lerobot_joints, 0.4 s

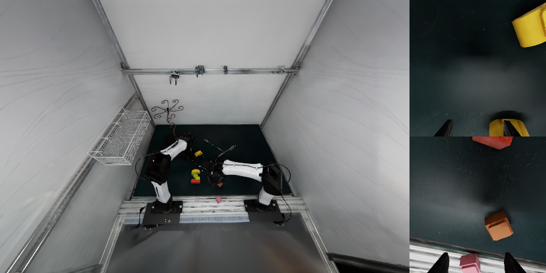R joints 64 102 75 -64 0 48, 134 -20 77, -1 -1 -100, 28 -96 1, 55. L joints -23 105 77 -61 0 -23, 310 179 71, 1 -1 -100, 1 -100 1, 53. Camera -133 65 886, 64 -1 -77, -2 -100 0
{"right_j1.pos": 64.4, "right_j2.pos": 101.8, "right_j3.pos": 74.5, "right_j4.pos": -64.0, "right_j5.pos": 0.1, "right_j6.pos": 48.3, "right_grip.pos": 59, "left_j1.pos": -22.6, "left_j2.pos": 104.7, "left_j3.pos": 76.7, "left_j4.pos": -60.9, "left_j5.pos": -0.2, "left_j6.pos": -23.2, "left_grip.pos": 56}

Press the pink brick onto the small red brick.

{"right_j1.pos": 72.6, "right_j2.pos": 95.7, "right_j3.pos": 66.6, "right_j4.pos": -60.7, "right_j5.pos": 0.0, "right_j6.pos": 47.8, "right_grip.pos": 60, "left_j1.pos": -22.6, "left_j2.pos": 104.7, "left_j3.pos": 76.7, "left_j4.pos": -60.9, "left_j5.pos": -0.2, "left_j6.pos": -23.2, "left_grip.pos": 58}
